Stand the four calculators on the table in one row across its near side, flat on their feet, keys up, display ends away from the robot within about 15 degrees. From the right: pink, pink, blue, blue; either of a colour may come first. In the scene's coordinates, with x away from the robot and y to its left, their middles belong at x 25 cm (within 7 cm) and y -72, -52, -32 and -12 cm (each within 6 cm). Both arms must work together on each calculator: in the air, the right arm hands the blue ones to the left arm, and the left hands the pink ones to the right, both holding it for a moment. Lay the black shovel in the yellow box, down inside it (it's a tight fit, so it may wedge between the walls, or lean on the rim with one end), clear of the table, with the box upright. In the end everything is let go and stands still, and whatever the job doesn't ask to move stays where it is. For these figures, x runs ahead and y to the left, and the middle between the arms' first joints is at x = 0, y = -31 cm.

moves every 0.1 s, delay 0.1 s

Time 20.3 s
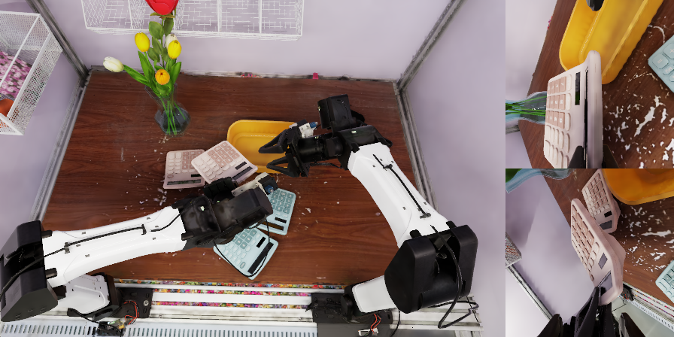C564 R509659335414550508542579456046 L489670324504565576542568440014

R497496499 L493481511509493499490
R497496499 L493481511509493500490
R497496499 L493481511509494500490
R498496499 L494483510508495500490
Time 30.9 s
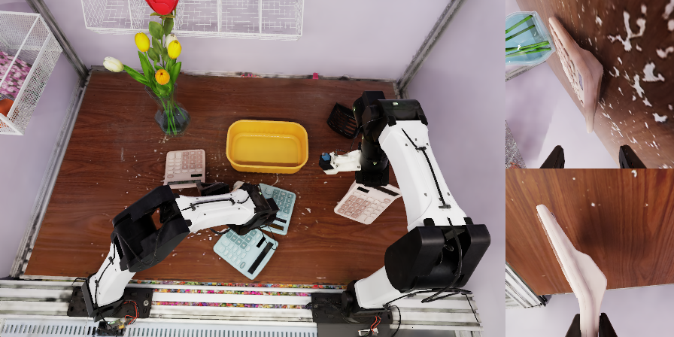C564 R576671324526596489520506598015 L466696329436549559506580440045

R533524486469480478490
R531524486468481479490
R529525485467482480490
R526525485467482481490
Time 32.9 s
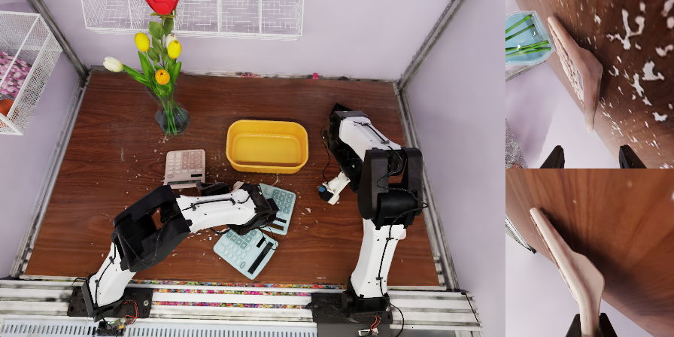C564 R588698325558568454496559581015 L466696328436549559505580440045

R505521494494500497490
R505520494494500497532
R505520494494500497532
R505517491493500497524
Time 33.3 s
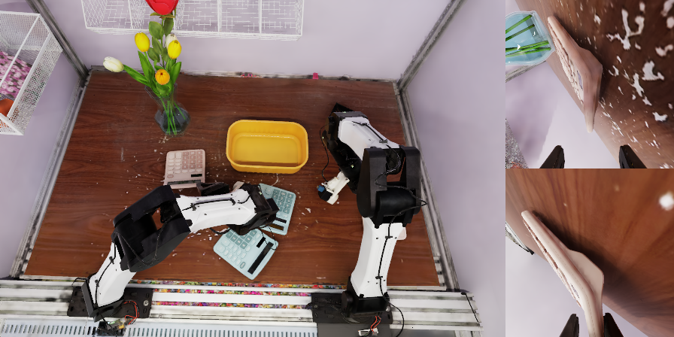C564 R587700327557569456496556583033 L466696328436549559505580440045

R507508483488500496500
R507503481487499496500
R506499484489499496500
R505494488492498497500
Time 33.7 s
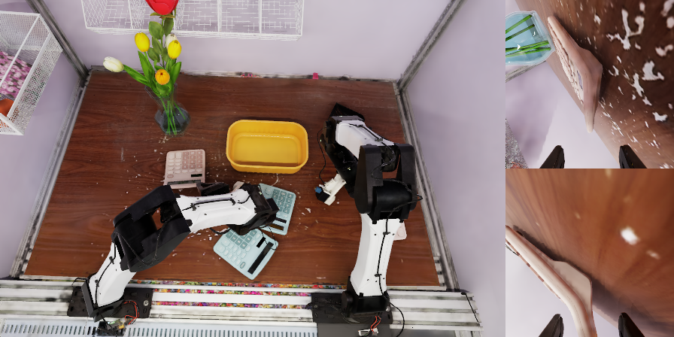C564 R587705326557568454497558581045 L466696328436549559505580440045

R504493492495499498500
R503494495496499498500
R501496498
R500498500
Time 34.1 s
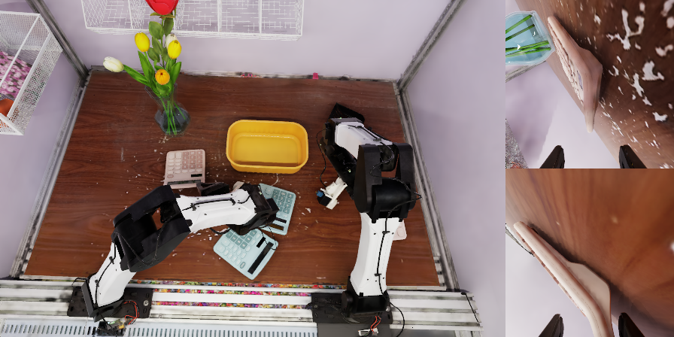C564 R588704323559563450497563578045 L466696328436549559505580440045

hold
hold
R500501502
R500501502
R500501502
R499501502
R499501502
R500500502
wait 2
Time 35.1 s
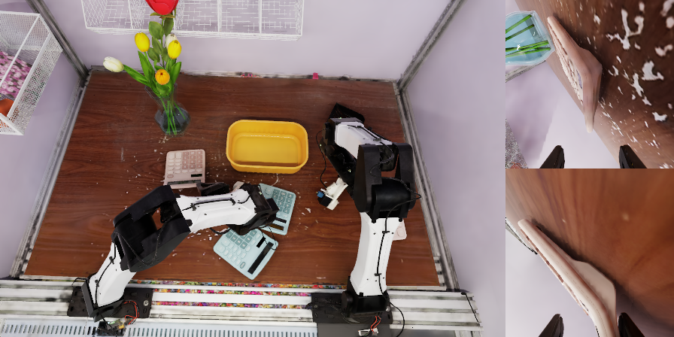C564 R588703323560563450498564577045 L466697328436549559505580440045

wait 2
R496497503503500501500 L496503504
R493494505505500501500 L491507509
R489489509509500501500 L485511514
R485484513512500502500 L480513517
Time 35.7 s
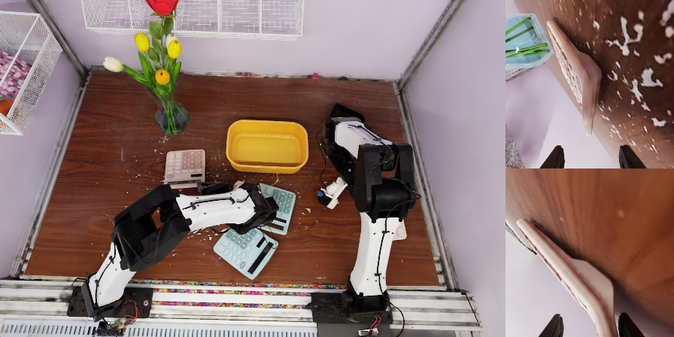C564 R588703324560563450498563578045 L466698330436550558506579439045

R481479515515500502500 L480511518
R479475516517501503500 L483508519
R481472510518504503500 L486504517503502499500
R483471503518506504500 L489501515504502499500
